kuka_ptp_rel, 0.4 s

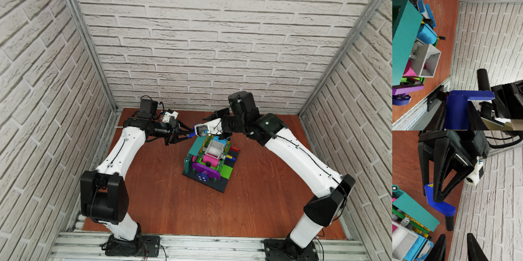R joints 40 101 109 -44 -11 -76, 365 42 340, 48 66 -58, 62 21 75, 28. L joints -7 93 81 -41 64 -45, 354 106 284, 14 -93 -35, 15 -33 93, 24. Camera -111 93 905, 61 -2 -79, 2 -100 4

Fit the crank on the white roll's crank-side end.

R: PTP_REL {A1 -4.64, A2 -1.58, A3 -0.70, A4 -3.99, A5 -6.02, A6 9.34}
R: GRIP(41.6)
L: PTP_REL {A1 -1.37, A2 0.87, A3 -0.30, A4 4.58, A5 0.67, A6 11.05}
L: GRIP(11.7)
